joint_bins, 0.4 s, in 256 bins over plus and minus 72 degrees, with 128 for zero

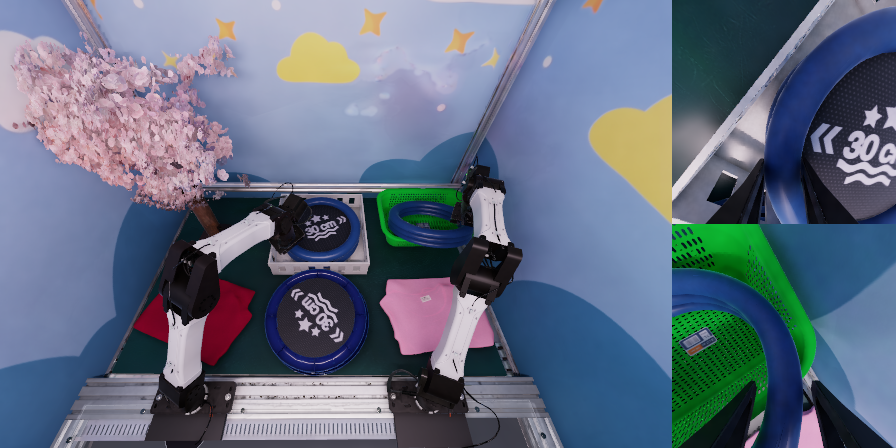R joints -19 134 134 -70 18 6, 479 -529 143, 20 -39 -90, -51 -82 24, 60. L joints -29 124 104 -54 -11 -70, 436 97 83, 34 4 -94, 63 -75 20, 37. Camera -53 -55 795, 63 -1 -77, 0 -100 1

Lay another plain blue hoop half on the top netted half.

128 128 128 128 128 128 170 128 128 128 128 128 128 50
